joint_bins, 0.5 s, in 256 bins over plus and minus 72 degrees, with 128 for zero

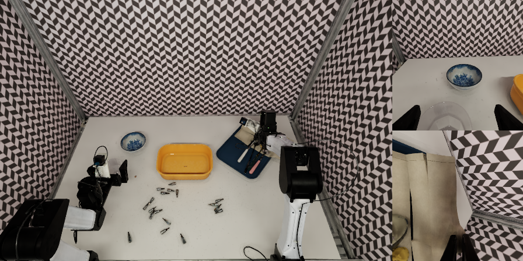R joints -2 124 84 4 12 -71, 587 -363 96, 79 -24 -57, 48 -34 81, 8. L joints 0 89 13 68 4 0, 373 293 130, 99 -7 -15, -7 -100 1, 93. Camera -101 -35 882, 65 -1 -76, -1 -100 -1

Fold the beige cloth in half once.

128 127 129 129 129 128 0 128 128 128 128 128 128 255
